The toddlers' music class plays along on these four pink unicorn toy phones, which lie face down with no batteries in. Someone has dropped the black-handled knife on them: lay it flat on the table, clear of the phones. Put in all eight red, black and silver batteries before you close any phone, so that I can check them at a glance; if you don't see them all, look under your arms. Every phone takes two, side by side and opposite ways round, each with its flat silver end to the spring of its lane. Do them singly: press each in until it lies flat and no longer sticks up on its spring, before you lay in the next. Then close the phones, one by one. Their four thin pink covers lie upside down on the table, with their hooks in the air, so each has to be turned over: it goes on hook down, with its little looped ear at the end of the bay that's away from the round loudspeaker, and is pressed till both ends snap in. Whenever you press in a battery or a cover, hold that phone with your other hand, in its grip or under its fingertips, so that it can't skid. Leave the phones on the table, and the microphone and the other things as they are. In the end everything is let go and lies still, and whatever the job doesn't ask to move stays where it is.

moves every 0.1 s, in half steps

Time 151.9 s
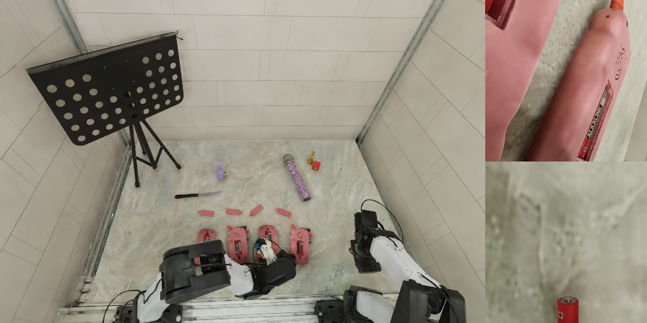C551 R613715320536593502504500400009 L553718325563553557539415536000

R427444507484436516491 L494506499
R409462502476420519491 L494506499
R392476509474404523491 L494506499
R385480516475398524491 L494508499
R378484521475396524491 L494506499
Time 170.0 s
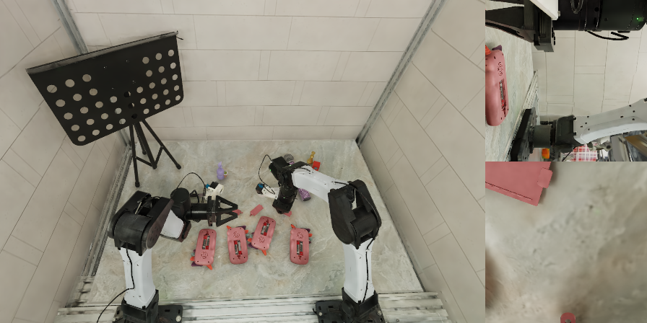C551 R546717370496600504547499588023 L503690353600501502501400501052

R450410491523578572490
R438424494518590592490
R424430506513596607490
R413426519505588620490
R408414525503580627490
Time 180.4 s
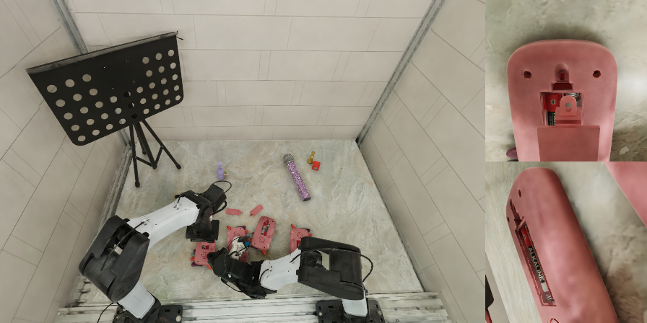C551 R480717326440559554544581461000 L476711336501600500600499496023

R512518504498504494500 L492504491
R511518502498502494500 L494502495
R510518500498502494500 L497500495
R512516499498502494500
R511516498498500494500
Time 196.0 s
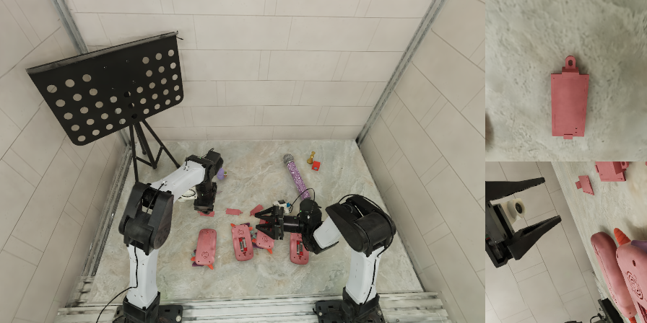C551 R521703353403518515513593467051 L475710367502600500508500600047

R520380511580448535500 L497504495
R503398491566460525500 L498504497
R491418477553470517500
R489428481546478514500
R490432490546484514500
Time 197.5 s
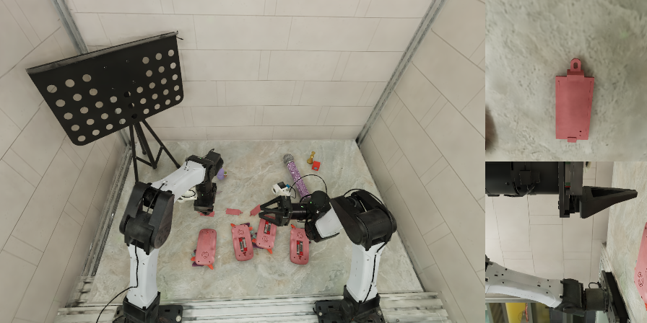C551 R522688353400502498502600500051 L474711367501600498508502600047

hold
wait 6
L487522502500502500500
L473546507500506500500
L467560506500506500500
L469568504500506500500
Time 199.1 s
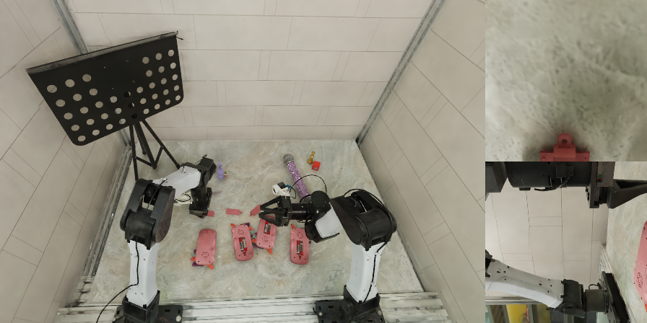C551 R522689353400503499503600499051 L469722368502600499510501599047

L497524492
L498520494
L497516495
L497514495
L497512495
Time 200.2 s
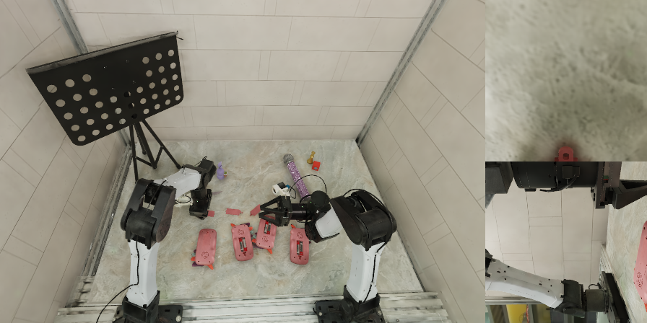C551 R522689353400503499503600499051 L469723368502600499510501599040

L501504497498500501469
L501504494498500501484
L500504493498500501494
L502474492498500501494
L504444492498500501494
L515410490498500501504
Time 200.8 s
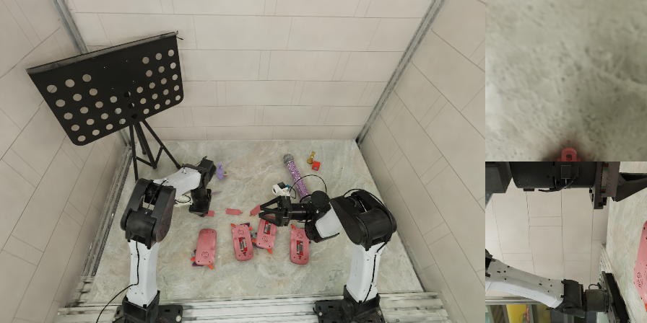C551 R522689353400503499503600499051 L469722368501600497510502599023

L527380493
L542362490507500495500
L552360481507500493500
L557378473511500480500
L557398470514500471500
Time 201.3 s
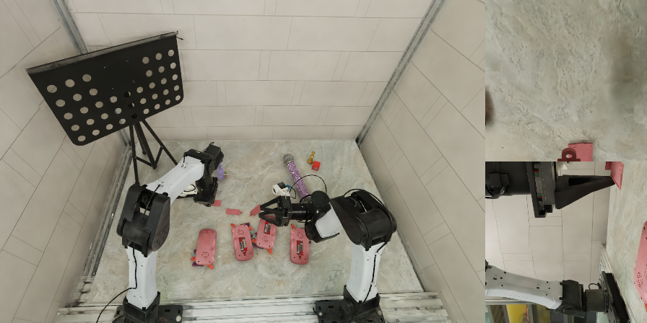C551 R522689353400503499503600499051 L476703369504600502513498599023

L558422472524504454500
L562440477534510440500
L571454487548518425500
L581456505561526416500
L586450523575534414500
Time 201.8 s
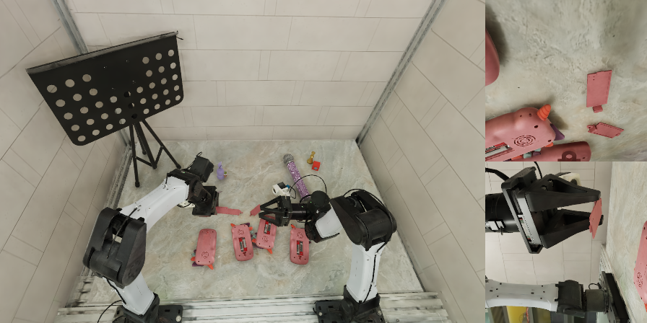C551 R522689353400503499503600499051 L484699358535593514514481597023

L592440534583540413500
L597430538592548415500
L595420536599552417500
L592410531605558423500
L589404526610562427500
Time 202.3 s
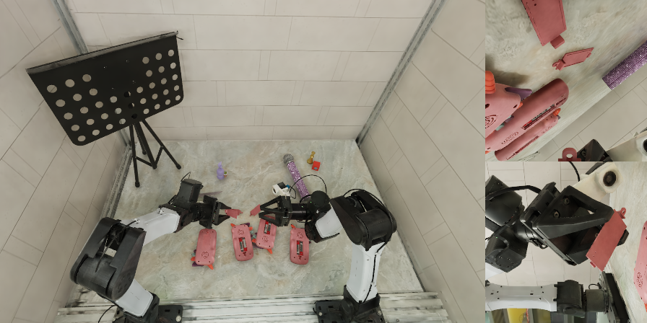C551 R522689353400503499503600499051 L497701358578554530516436575023

L586408519613568432500
L579412506615570438500
L573406496620574441500
L567404485625576445500
L549404486603558458500
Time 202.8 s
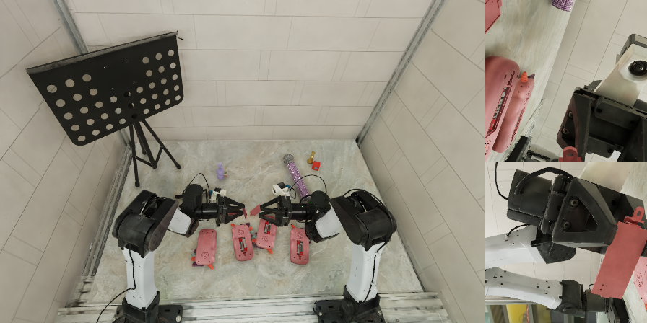C551 R522689353400503499503600499051 L510700361598514513510405530023

L529412485579538470500
L515424480554522480500
L512444482537516487500
L511458488528510491500
L510464490522508492500
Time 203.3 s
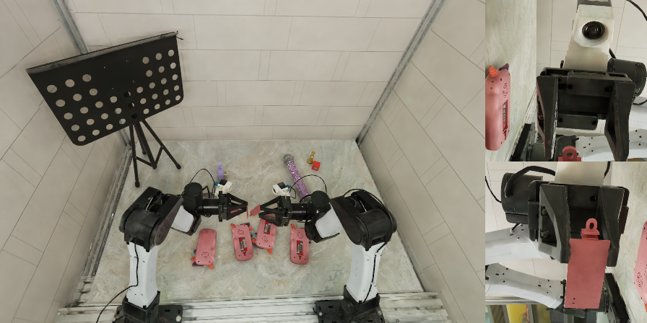C551 R522689353400503499503600499051 L512693359600504504503400508023

L508468494520506494500
L504474499514504495500
L501482502509502496500
L500488500
L498494501
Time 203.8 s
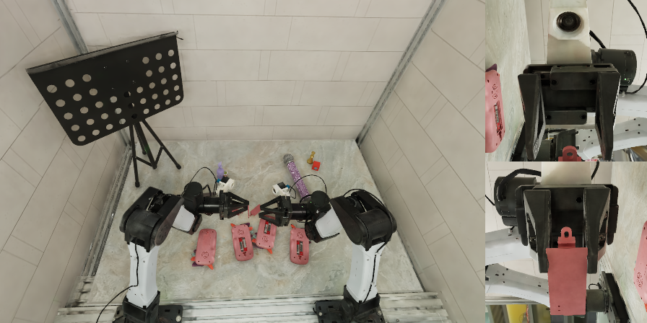C551 R522689353400503499503600499051 L513689359600501501501400500023

hold
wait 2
R493498500
R483498500
R476498500
R472498505
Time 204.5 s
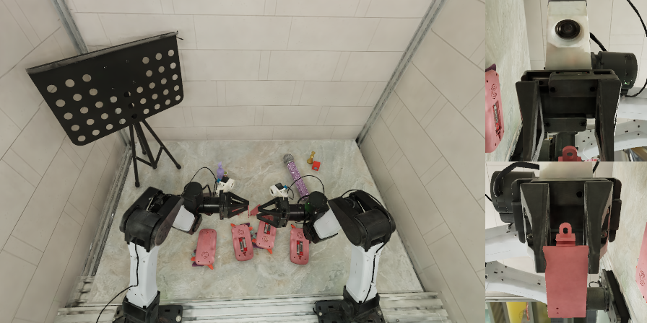C551 R521689352400503497503600499051 L513689359600500501500400500023

R471498510502504499500
R469496514
R464496515503506501500
R461496514
R473498517
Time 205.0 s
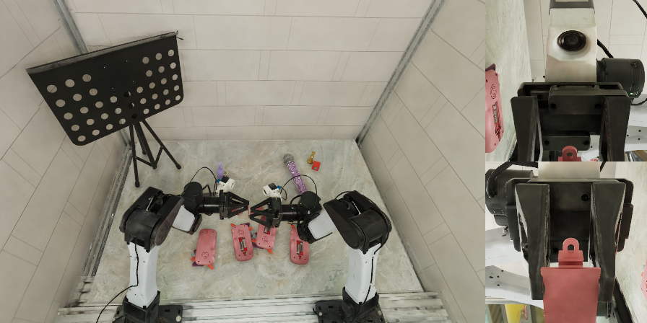C551 R514688351400503497502600501051 L513689359600500501500400500023

R485502517
R495506518
R497506517
R497506514
R497506514
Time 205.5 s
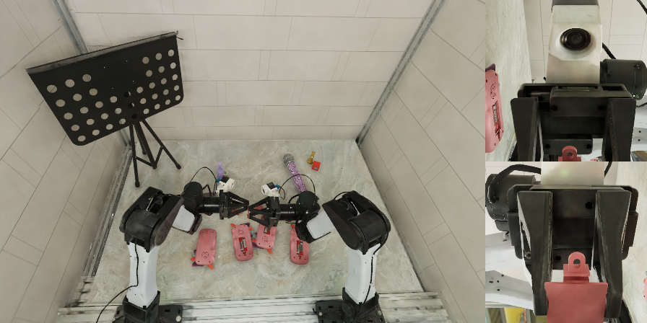C551 R512687352400502499502600501051 L513689359600500501500400500023

R498506511
R500508507
R501510504
R501510502
R501508502
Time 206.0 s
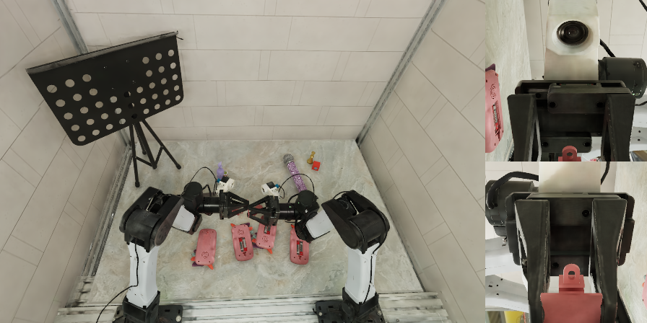C551 R512688353400503499503600501051 L513689359600500501500400500023

hold
hold
hold
hold
R497500499
R496500498
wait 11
R500498500500500500460
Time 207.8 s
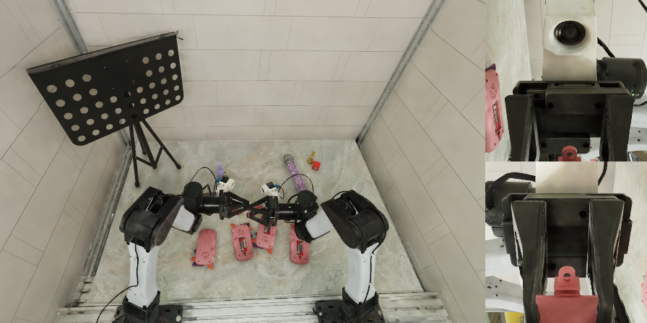C551 R512688353400503500503600500051 L513689359600501501501400501023

R500498500500500500460
R500500500500500500467
R500498500500500500477
R500500500500500500477
R500500500500500500477
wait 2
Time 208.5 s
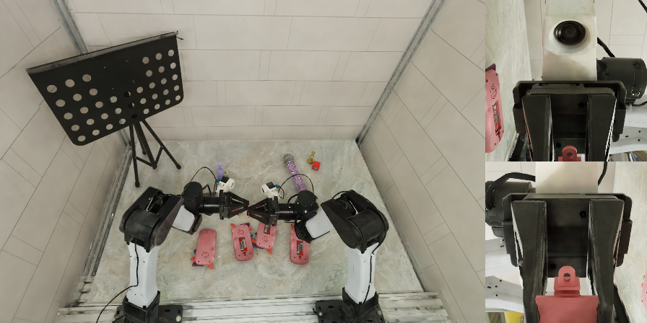C551 R512688353400503500503600500023 L513689359600501501501400500023

L500500500500500500516
L500500500500500500516
L502500499500500500510
hold
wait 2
R512500499 L477500499498498501500
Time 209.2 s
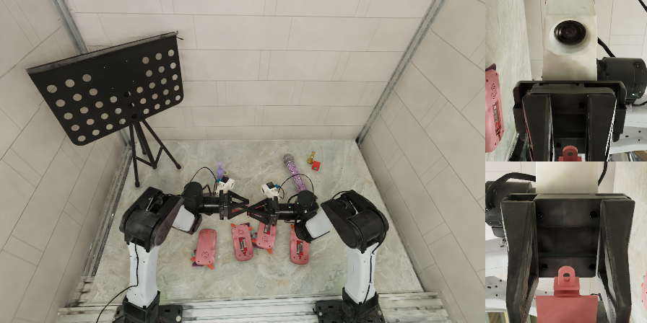C551 R512688353400503500503600500023 L512689359600501501501400501038

R524500500499502498490 L454500497
R533502499494508495490 L453502491492490503500
R539504497489514491490 L464504486489484505500
R538500495484522484490 L495510475481476508462
R533500499482528478490 L513516474477468513462
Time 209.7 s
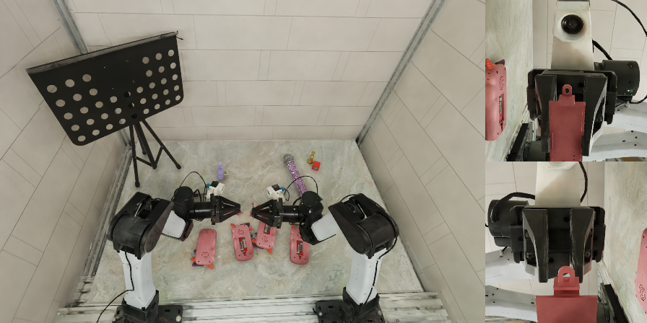C551 R516689352400508506508600495023 L506690355599504511503400508008

R531508503477532470490 L529522475473462521485
R529522504471536462490 L534528479469458526500
R531536503468534454490 L535534483469456533500
R532548497465532446490 L531544486468454542500
R532552493465526442490 L527554486471456549500
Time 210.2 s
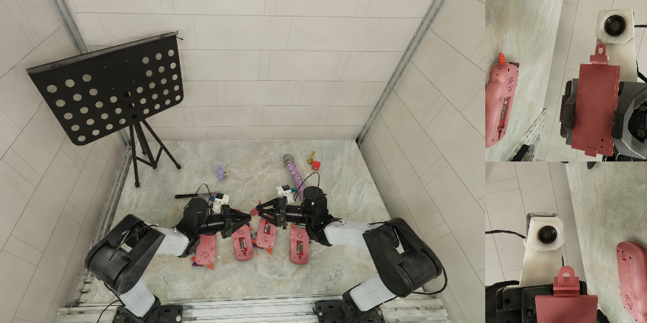C551 R521688354408530524526595481023 L515690346593522528516404523000

R532548493467524438490 L523560484473456555500
R535544491469518434490 L520564486479460561500
R539544486469514431490 L519560489487462562500
R544542482472508427490 L512564496494468558500
R547540477472504424490 L507568500498472553500
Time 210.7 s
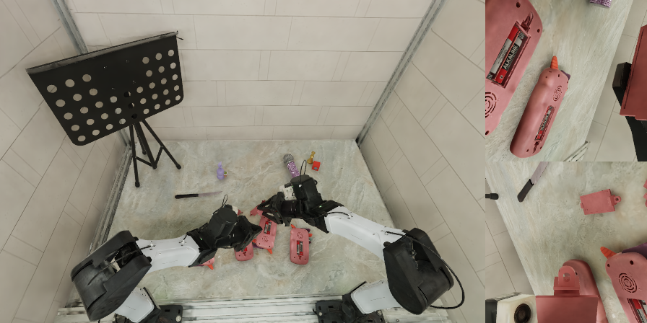C551 R523691356426561526553578467023 L523696340578549538538414533000

R549542473473498422490 L502576511500476542500
R553548471470494418490 L505584514498482533500
R557550466471488416490 L501582516499486523500
R561544465471482416490 L505568518501490512500
R560540464473478419490 L511546519504494502500
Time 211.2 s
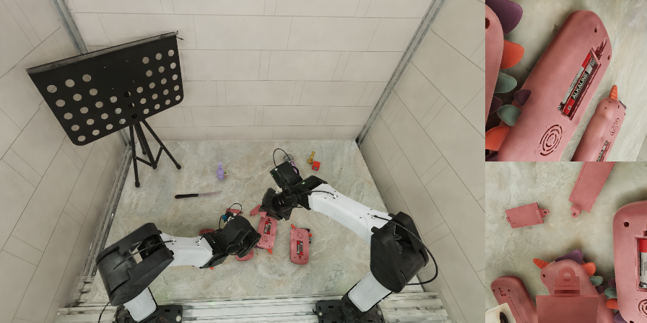C551 R526695356462592514585540466023 L523711340563564544552424538000

R562536462474476421490 L513532515504496499500
R556540461477478428490 L511520512
R550544460478480437490 L507512507
R541548464483486454490 L506512505
R533548470486490466490 L505512504
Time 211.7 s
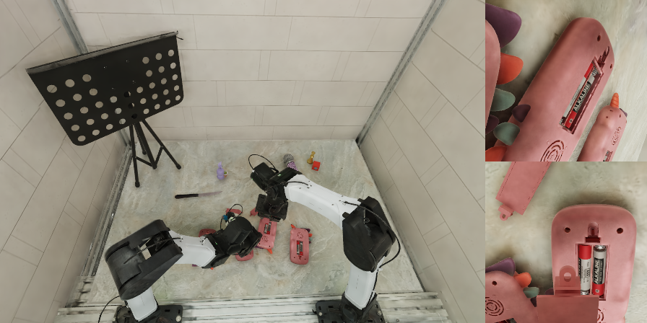C551 R530703353495600503597506477023 L524712341563563545551422537000

R525544476490496478490 L504524502
R518542480493500486490 L504534502
R519542482493502490490 L503538501
R517540483493502490490 L501536502
R517530486494502492490 L499530498
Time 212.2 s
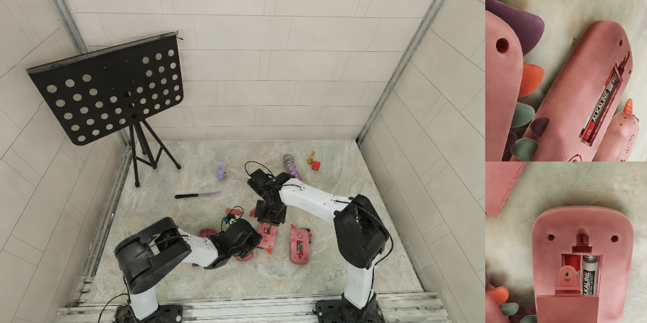C551 R530708352499600502598501479023 L524716342563563545551423538000

R515520487494502492490 L495530496
R517514486494502492490 L495522496
R516512484493502493490 L496518498
R517512483493502493490 L495518496
R517512483493502493490 L495518496
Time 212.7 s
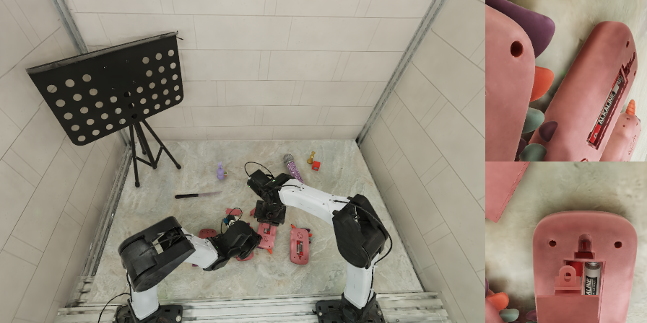C551 R530710352499600502598501479023 L524718342564562546550421537000

R517512483493502493490 L495518496
R513508486494502495490 L495518496
R510504490497502495490 L495518496
R507502495 L494518495
R505500497 L494518495
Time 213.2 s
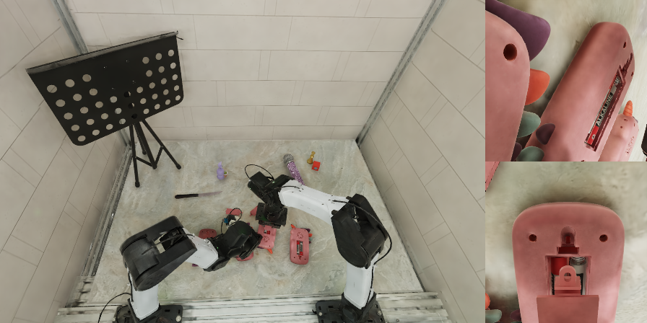C551 R532711350502600500598498479023 L525718342564561547549421536000

L493516493496500505500
L493516493496500505500
L493516493496500505500
L493516493496500505500
L493516493496500505500
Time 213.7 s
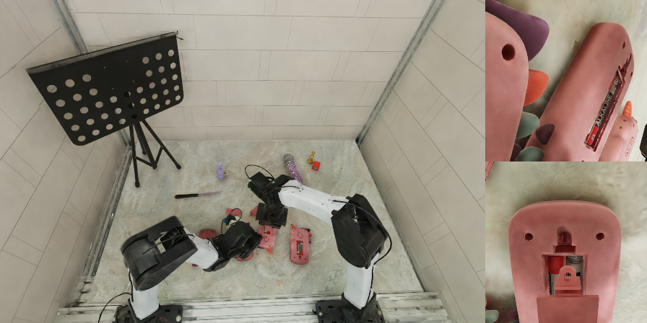C551 R533711350503600500598497478023 L525718342564560548549420536000

R499514498498500501490 L493516493495500506500
R498530497498498501490 L493516493495500506500
R496528498 L493516493495500506500
R492518503 L493516493495500506500
R488504508 L493516493495500506500
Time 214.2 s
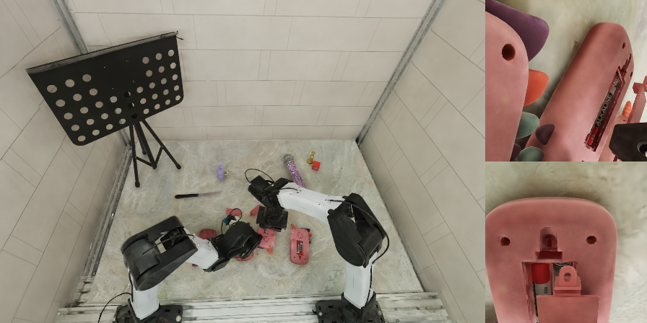C551 R534715348505600497598495478023 L525718342564560548548420536000

R488498511503498505490 L493516493495500506500
R488510508 L493516493495500506500
R490520507 L493516493495500506500
R492520506 L493516493495500506500
R495514503 L493516493495502506500
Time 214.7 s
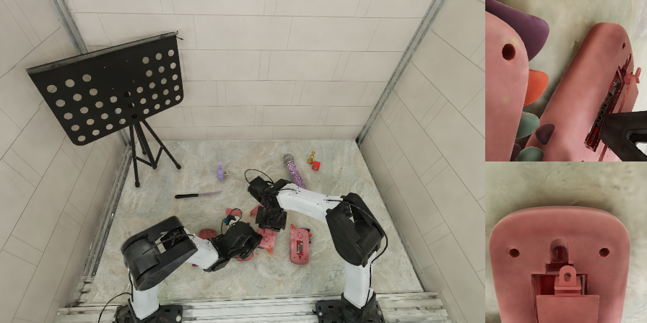C551 R533717350503600499598497479023 L525718342564560548548420536000

R497508502 L493516493495502506500
R497506499 L493516493495500506500
R497506499 L493516493495500506500
R497506499 L493516493495500506500
R499504498 L493516493495500506500
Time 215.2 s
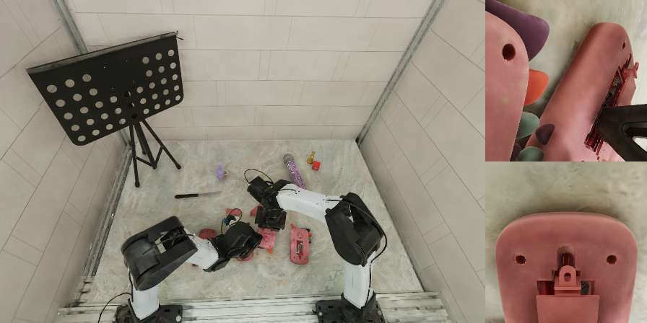C551 R532717350502600500598498479023 L525718342564560548548420536000

R501504497 L493516493495502506500
R502502496 L493516493495502506500
R502502496 L493516493495502506500
R501502494 L493516493495500506500
R501502494 L493516493495500506500
R501502494 L493516493495500506500
R502500496 L493516493495502506500
R502498496 L493516493495502506500
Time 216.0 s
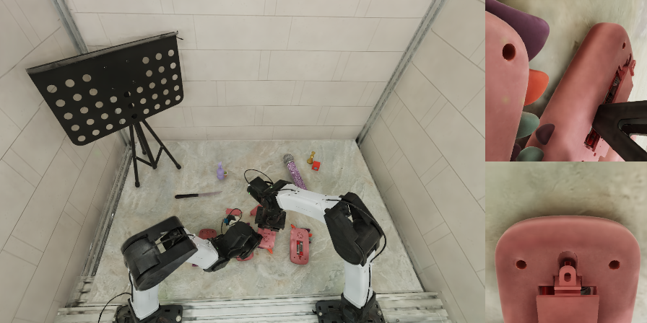C551 R532718350503600500598497479023 L525718342564560548548420536000

R502498496 L493516493495502506500
R502498496 L493516493495500506500
R502498496 L493516493495500506500
R502498496 L493516493495500506500
R502498496 L493516493495502506500
R502498496 L493516493495502506500
R502498496 L493516493495502506500
L493516493495502506500
R502498496 L493516493495502506500
L493516493495502506500
R501498497498500501517 L493516493495502506500
R502498496497500499517 L493516493495502506500
R502498496497500499515 L493516493495502506500
R496498512 L493516493495500506500
R490498521509500503500 L493516493495502506500
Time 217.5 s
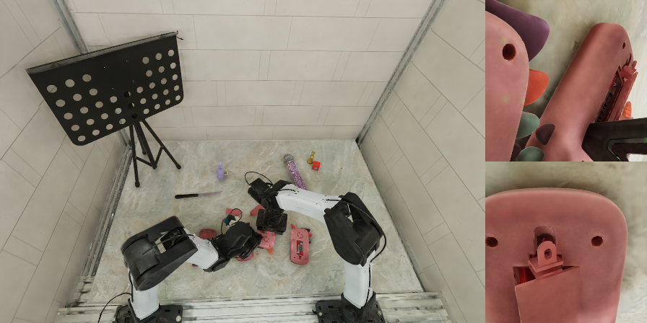C551 R534718347504600494598495479039 L525718342564560548548420536000

R489498522511500505500 L493516493495502506500
R490474521511500505500 L493516493495502506500
R491452518509500503500 L493516493495500506500
R497450527508500502500 L493516493495502506500
R500452539508500502500 L493516493495502506500
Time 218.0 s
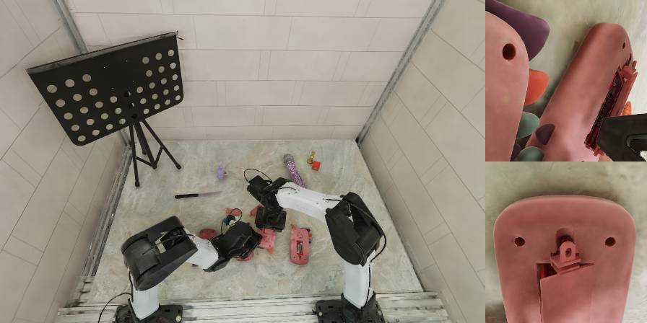C551 R532715349502600496598497480039 L525718342564560548548420536000

R504464531507500500467 L493516493495502506500
R509478520506502498467 L493516493495502506500
R508486509503500498484 L493516493495502506500
R505488507 L493516493495502506500
R505488507 L493516493495502506500
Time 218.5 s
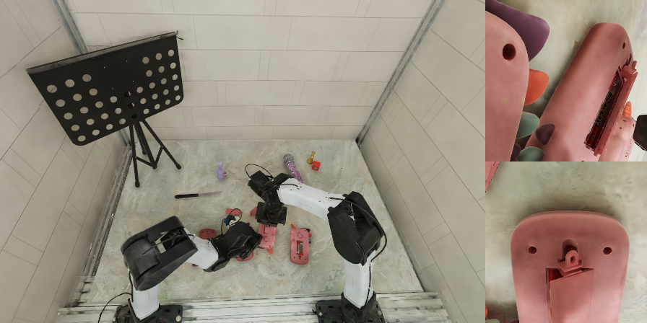C551 R532713351502600497598498480003 L525718342564560548548420536000

R504488509 L493516493495502506500
R501502509 L493516493495502506500
R501518509 L493516493495502506500
R498518508 L493516493495502506500
R499516506 L493516493495502506500
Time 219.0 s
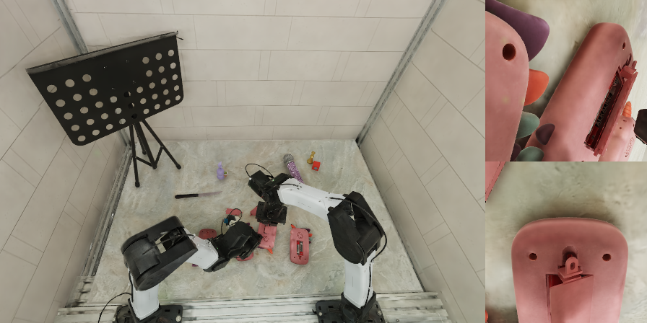C551 R532713352502600499598498480003 L525718342564560548548420536000

R501514502 L493516493495502506500
R503514501 L493516493495502506500
R503520498 L493516493495502506500
R503526498 L493516493495502506500
R503528498 L493516493495502506500
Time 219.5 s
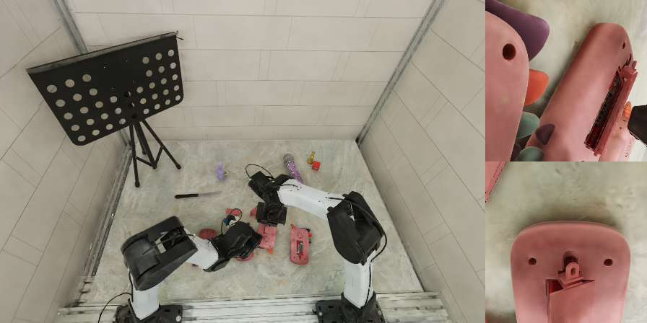C551 R533714352502600499598498480003 L525718342564560548548420536000

R501528502 L493516493495502506500
R501526502 L493516493495502506500
R502524499 L493516493495502506500
R507532493497500495500 L493516493495500506500
R509538489494500495500 L493516493495502506500
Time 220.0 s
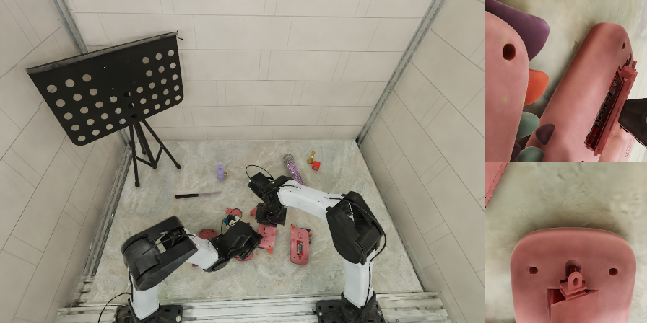C551 R532715353501600500598499480003 L525718342564560548548420536000

R513546486492500491500 L493516493495502506500
R511550485490500492500 L493516493495502506500
R515552483489500491500 L493516493495502506500
R517554479488500489500 L493516493495502506500
R517554479488500489500 L493516493495502506500
R517554479489500491500 L493516493495502506500
R517552479489500491500 L493516493495502506500
R517554479489500491500 L493516493495502506500
R517552479488500489500 L493516493495502506500
R518552478488500489500 L493516493495500506500
R517552479488500489500 L493516493495502506500
R517552479489500491500 L493516493495502506500
R509506489494500495500 L495508496497500502500
R502458499500500500500 L499498498500500500500
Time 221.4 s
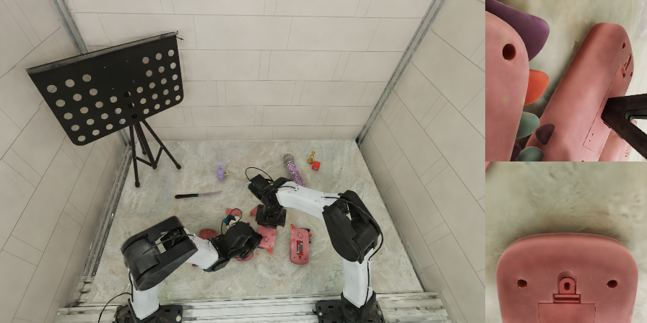C551 R533718352503600499598497480003 L525718342564560548548420536000

R502458499 L509476506504500492500
R500460500 L520452515511500485500
R499468503 L514446510509500489500
R499476503 L506440505505500494500
R499478506 L492426496502500496500
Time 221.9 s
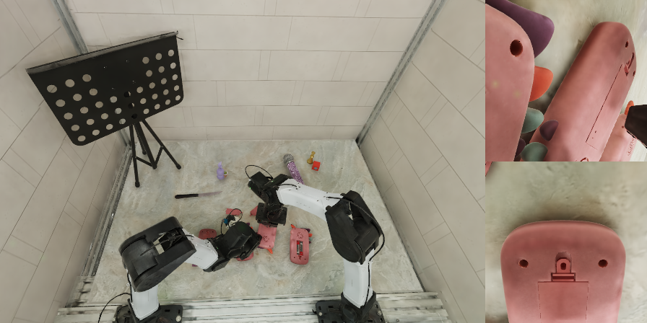C551 R533715352504600498598496480003 L524718342563561547549421536000

R498480508 L482410488502500496500
R497482509 L471392479504500492500
R497484509 L459388472505500489500
R496486508504500502540 L453396474505502482500
R497488507504500502540 L451402482502504474500
